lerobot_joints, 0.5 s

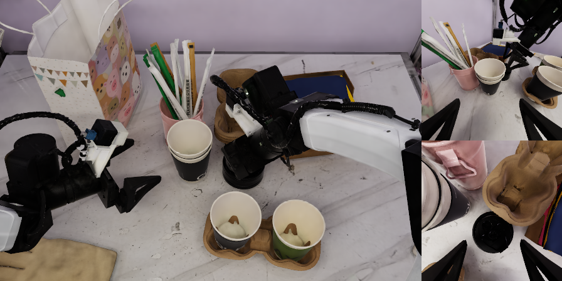R joints 28 100 66 -28 -3 -5, 354 -95 82, 38 26 -88, 57 -82 0, 87. L joints -16 81 19 41 36 12, 299 108 133, 56 -78 -27, -81 -59 2, 92. Camera -104 -30 722, 61 2 -79, 2 -100 -1
{"right_j1.pos": 28.4, "right_j2.pos": 100.1, "right_j3.pos": 65.6, "right_j4.pos": -28.2, "right_j5.pos": -3.0, "right_j6.pos": -4.6, "right_grip.pos": 94, "left_j1.pos": -16.2, "left_j2.pos": 80.6, "left_j3.pos": 19.2, "left_j4.pos": 40.8, "left_j5.pos": 36.0, "left_j6.pos": 11.8, "left_grip.pos": 99}

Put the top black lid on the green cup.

{"right_j1.pos": 28.0, "right_j2.pos": 103.0, "right_j3.pos": 64.4, "right_j4.pos": -23.0, "right_j5.pos": -3.7, "right_j6.pos": -5.5, "right_grip.pos": 92, "left_j1.pos": -16.2, "left_j2.pos": 80.6, "left_j3.pos": 19.2, "left_j4.pos": 40.8, "left_j5.pos": 36.1, "left_j6.pos": 11.8, "left_grip.pos": 100}
